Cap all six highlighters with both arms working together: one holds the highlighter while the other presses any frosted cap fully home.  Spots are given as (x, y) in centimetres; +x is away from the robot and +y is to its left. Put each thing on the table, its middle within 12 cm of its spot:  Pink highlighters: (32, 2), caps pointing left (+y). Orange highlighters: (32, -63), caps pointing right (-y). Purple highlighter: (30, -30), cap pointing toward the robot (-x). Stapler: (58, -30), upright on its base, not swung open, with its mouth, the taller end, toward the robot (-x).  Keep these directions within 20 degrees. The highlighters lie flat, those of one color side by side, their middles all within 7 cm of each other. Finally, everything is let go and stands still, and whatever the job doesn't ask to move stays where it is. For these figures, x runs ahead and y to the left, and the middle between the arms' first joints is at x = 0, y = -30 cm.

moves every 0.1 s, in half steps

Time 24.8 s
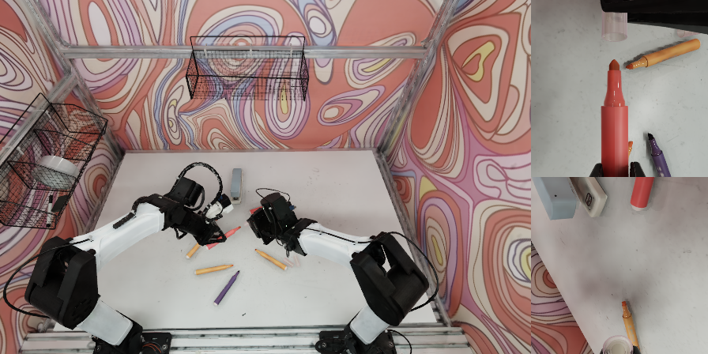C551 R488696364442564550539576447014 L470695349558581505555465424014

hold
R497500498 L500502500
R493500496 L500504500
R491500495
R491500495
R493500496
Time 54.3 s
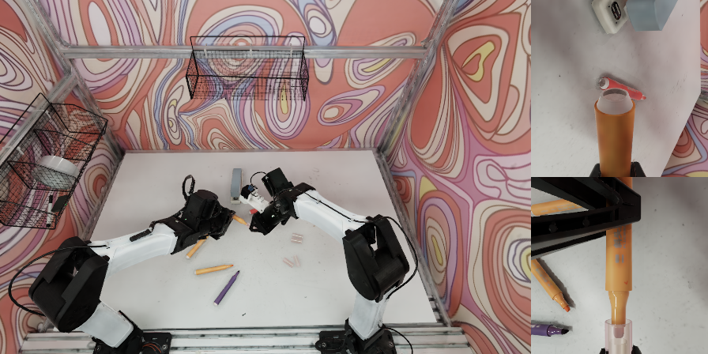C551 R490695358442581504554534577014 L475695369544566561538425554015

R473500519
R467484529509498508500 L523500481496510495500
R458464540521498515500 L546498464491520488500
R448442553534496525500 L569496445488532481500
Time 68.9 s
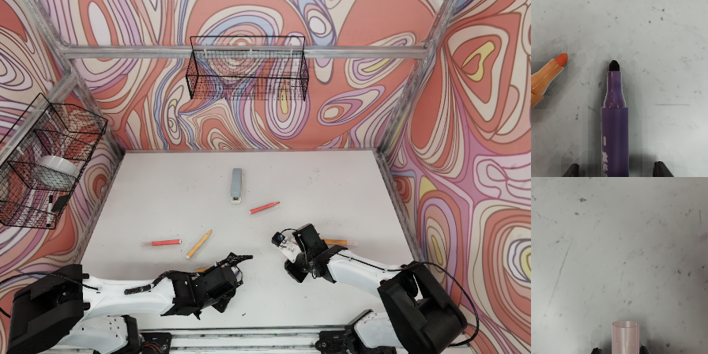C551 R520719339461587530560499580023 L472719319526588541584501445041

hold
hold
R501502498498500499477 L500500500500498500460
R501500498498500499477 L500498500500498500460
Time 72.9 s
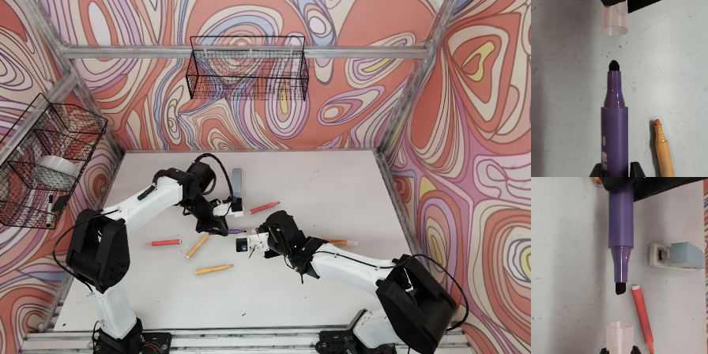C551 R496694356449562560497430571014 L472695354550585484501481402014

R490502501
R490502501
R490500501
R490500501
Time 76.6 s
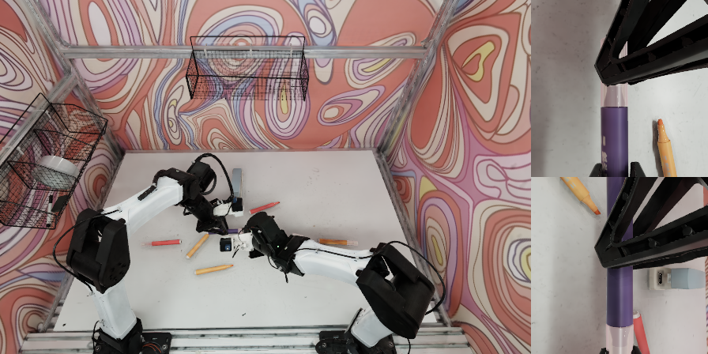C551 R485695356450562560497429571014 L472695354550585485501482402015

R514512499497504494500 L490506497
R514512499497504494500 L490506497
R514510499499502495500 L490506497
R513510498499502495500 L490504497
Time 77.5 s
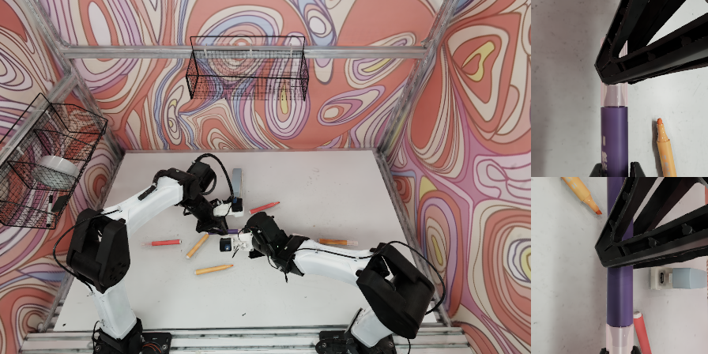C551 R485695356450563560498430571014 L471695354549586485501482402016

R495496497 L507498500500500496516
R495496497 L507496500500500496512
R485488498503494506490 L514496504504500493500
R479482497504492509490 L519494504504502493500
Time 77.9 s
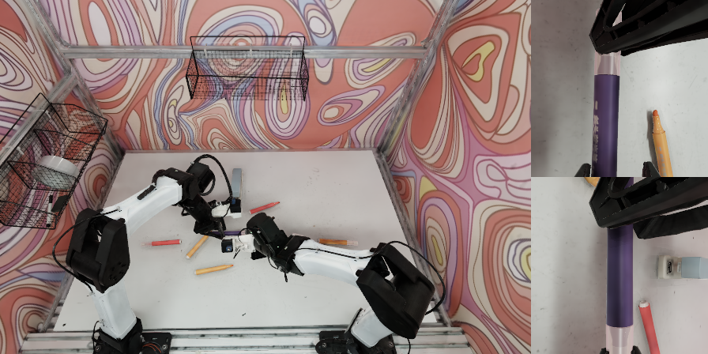C551 R488697356454566560496431573014 L470696353547586483502480402029

R476480498505492512490 L520494505505502491500
R475480499505492512490 L514480508505502491500
R477480500505492512490 L503468511503500490500
R491494495495506509490 L501452531506494494500
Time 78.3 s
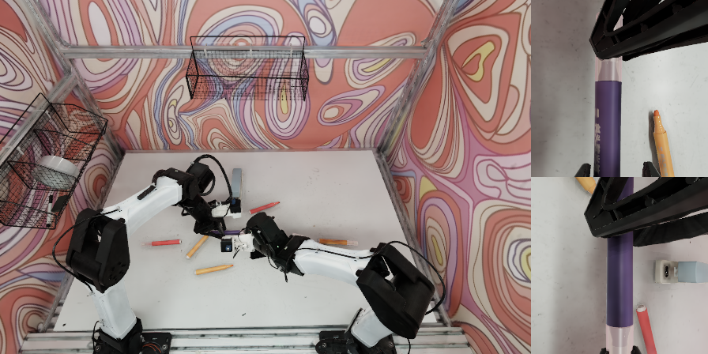C551 R487696356452564560497431572014 L469695354547586483502480402029

R509512489485518503490 L504438553509488496500
R517520482466546510490 L532454609523472500500
R519524476451566518490 L555486648529458505500
R516522472445588526490 L575518657527448506507
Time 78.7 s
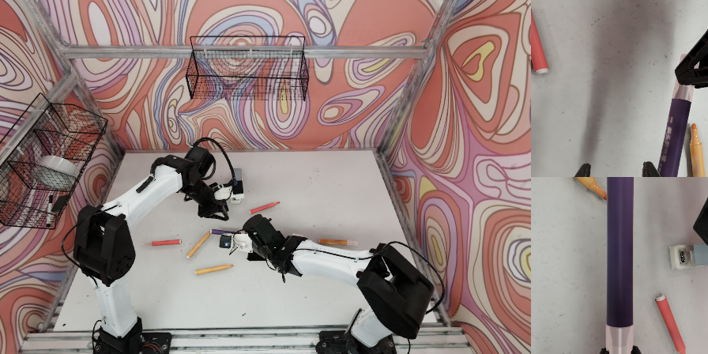C551 R487697353458569558515442580014 L473690369548588498514491401030

R519526472442602529490 L590526656524444502507
R528538468442612529490 L588528623520452498505
R533544466444618528490 L578528601517460494500
R538540467452624527490 L553522568513472494500
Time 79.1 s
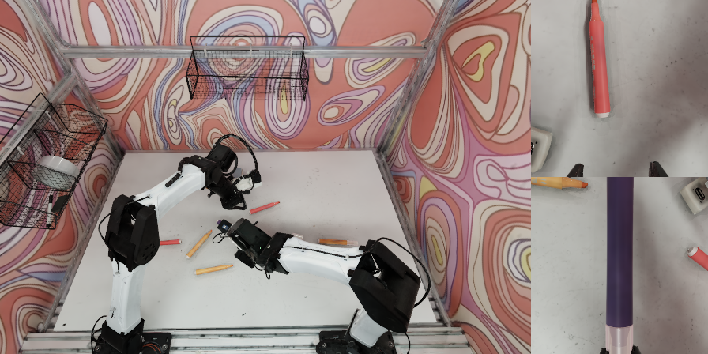C551 R487701349473579555562470573014 L484699384544589511533496406036

R536536466459628527490 L539514548510482494500
R523532472467626529490 L528496535510488494500
R512530479475624534490 L526484531511494493500
R512548486485602526490 L524478526511496493500
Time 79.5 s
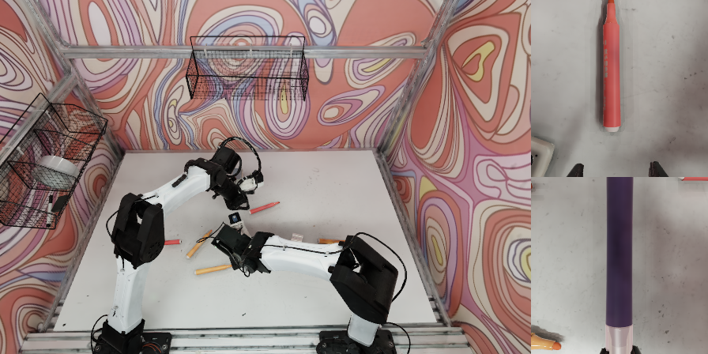C551 R485705345487585551595495531014 L485702386543589513537496407036

R518564489490582517490 L524478526511498493500
R527572490494554503490 L522480522510498494500
R530572492497534494490 L522482522510498494500
R529554494501518491490 L519486518507498495500
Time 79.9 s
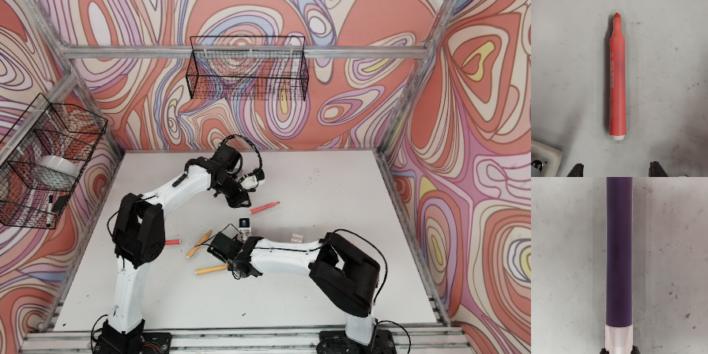C551 R486714343495587549600503505014 L487700388544588516538498407036

R529542494502510489490 L512492511506498497500
R524526495503506488490 L506498506
R520518498504504489490
R520516498503504488490
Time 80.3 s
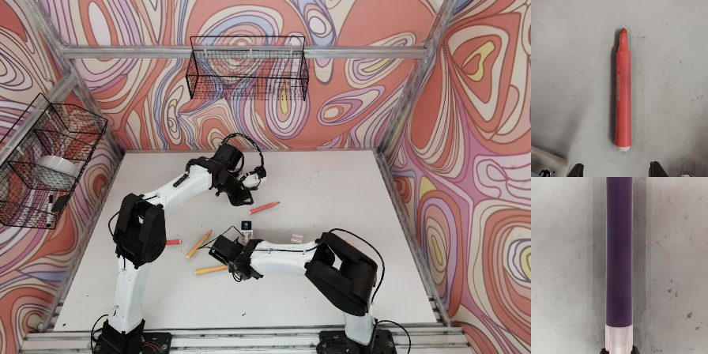C551 R486716343495587549600504503014 L488699389545587519539500408036

R523516497503504488490 L498502496
R525516496502504485490 L498502496
R525516496502504485490 L498502496
R524516495501502487490 L498502496
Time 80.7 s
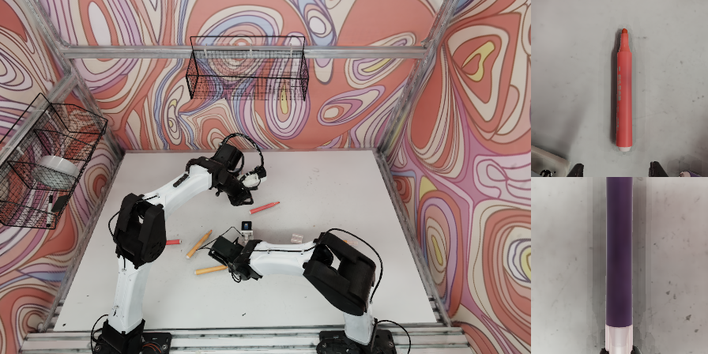C551 R487717343497587550600502502014 L488699389545587519539500408036

R519512495500502488490 L498502496
R514506496500500493490 L498502496
R508502498 L498502496
R504500498 L498502496
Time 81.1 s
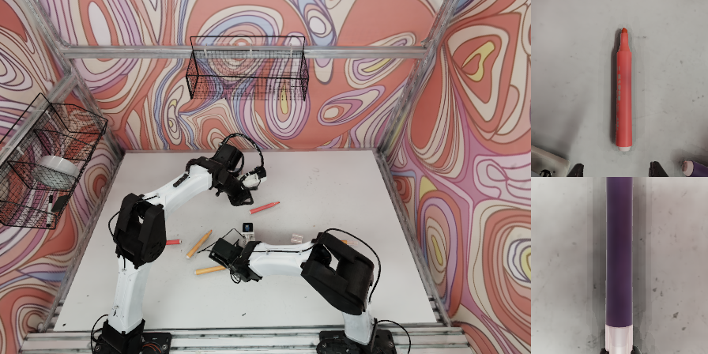C551 R489718343501587550600498502014 L488700389545587519539500408036

L498502496
hold
hold
hold
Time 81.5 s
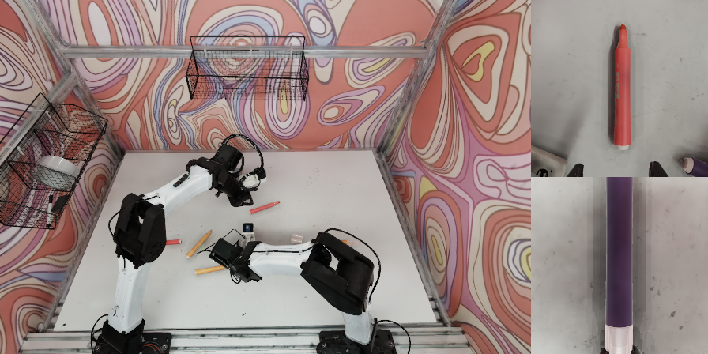C551 R490719343501587549600498502014 L488700389545587518539499408036

hold
hold
R497496501
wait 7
R497498501500500500514
R497498501500500500510
R497498501500500500507
hold
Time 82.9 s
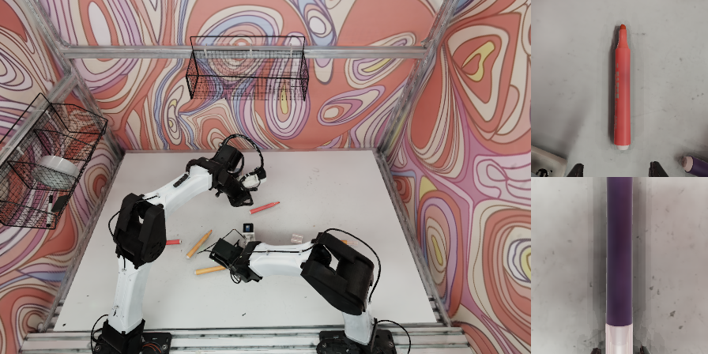C551 R490719342501587549600498502023 L488700389545588518539499408036

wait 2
R497498501
R496484502
R496472502
R505446503497500501500
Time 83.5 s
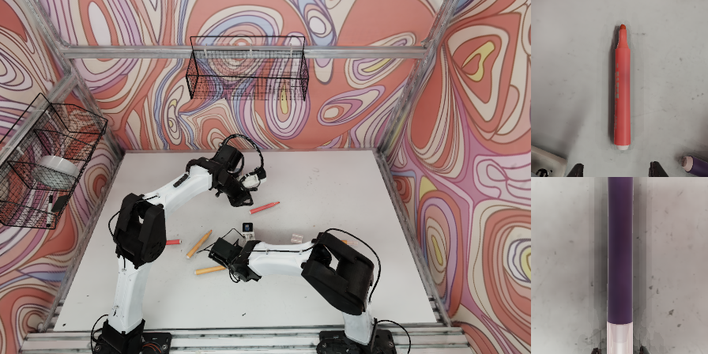C551 R490717342502587549600497502023 L488700389545588518539499408036

R515424502491498499500
R552418502472492496506
R584426503454486492506
R631452502432480486511
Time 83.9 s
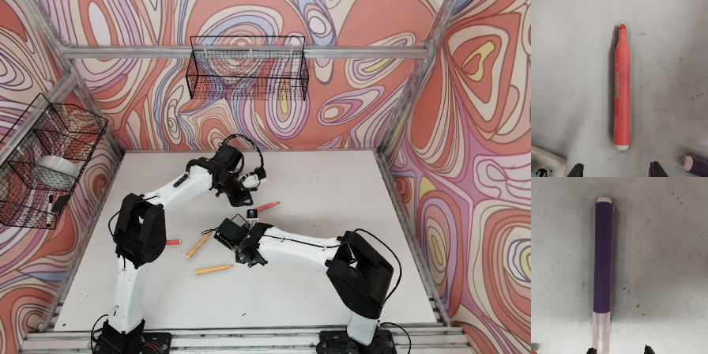C551 R496704346501592540600497504030 L488700389545588518539499408036

R651470491415470483507
R646486476410464487509
R632490463409460493506
R593512455425462498506
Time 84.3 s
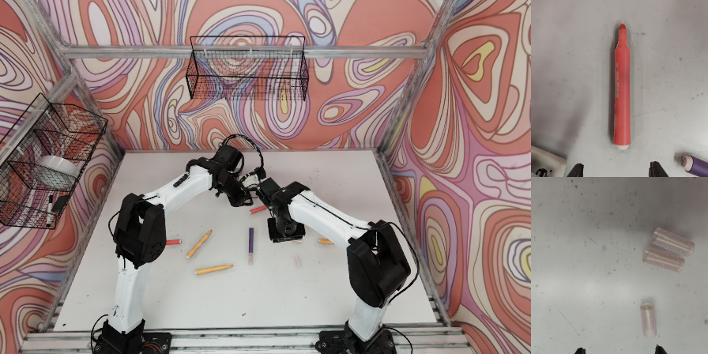C551 R520698350505600506599495514041 L488700389545588518539499408036

R564534454437468501500
R533542452455476502500
R513538457468484503500
R506528466477492503500
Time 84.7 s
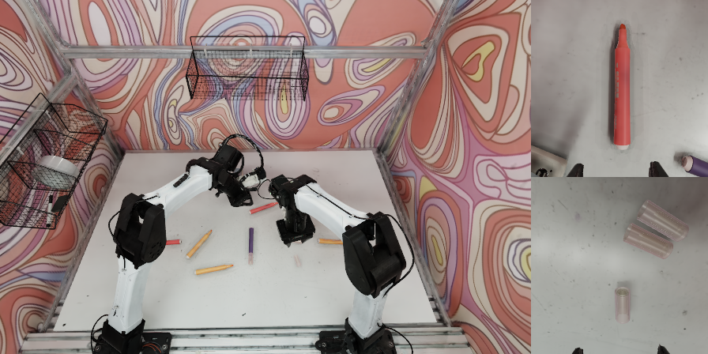C551 R525702347505599490597497526043 L488700389545588518539499408036

R508524470481496501500
R505520475484500500500
R507520476484500500500
R507520476484502500500
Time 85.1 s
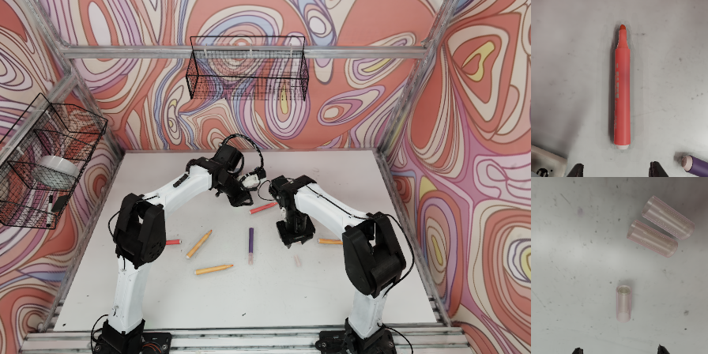C551 R525702346505599489596498528043 L488700389545587518539499408036

R507520476484502500500
R508518479487502499500
R506512485491502499500
R504504493
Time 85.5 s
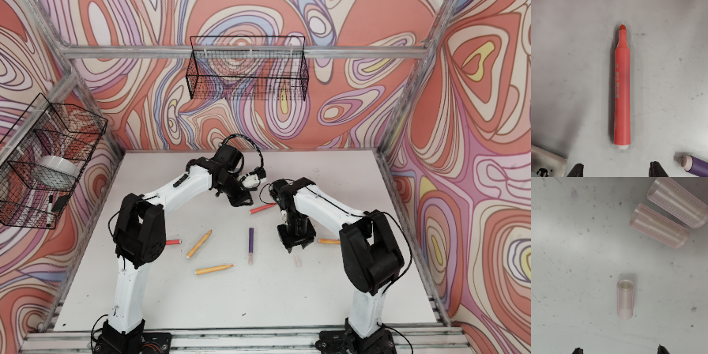C551 R526704343505598483596500527043 L488700389545587518539499408036

hold
hold
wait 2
R498514508506500501500 L511506504
R495526516510500503500 L521512512503500499500
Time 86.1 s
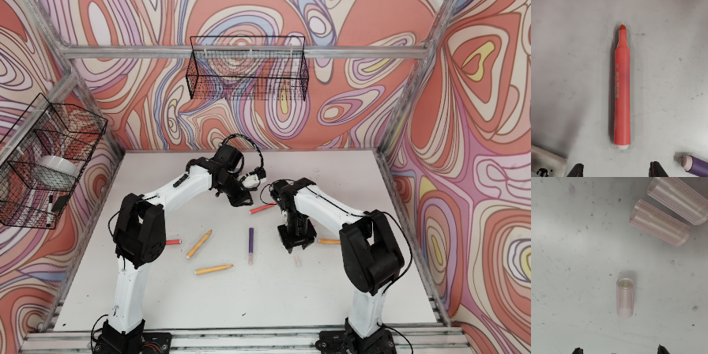C551 R526705343505598482596500527043 L488700389545587518539499408036

R500550507508500502500 L541534517504502498505
R505564503508500502500 L560558521504502498505
R505566499504500500500 L566582526501500498500
R503560502 L561602526
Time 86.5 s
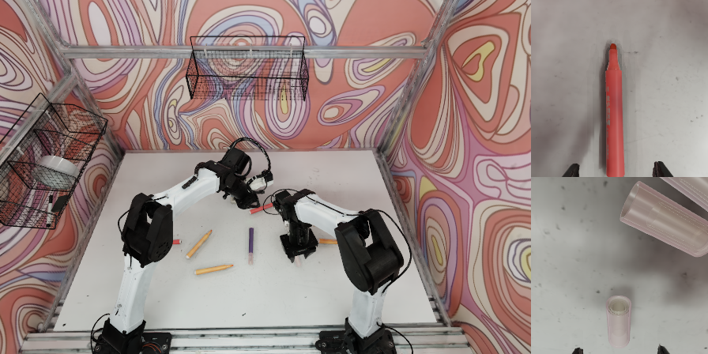C551 R528715339506598480596499526043 L495706389546587517536499407041

R497542510508500502500 L546594524496496502500
R496528511508498502500 L536576526
R494514515508498502500 L529550526
R494508515506500501500 L524536523
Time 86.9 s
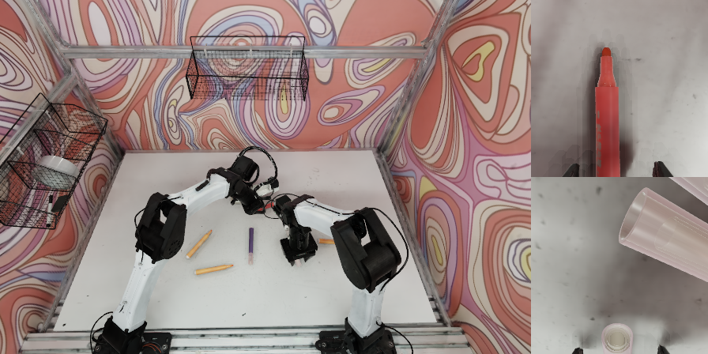C551 R529719339506598481596499527043 L499715390545588516537498407041

R496504511 L518530520
R497504510 L515528518
R496502511 L513530514
R496502511 L511530513
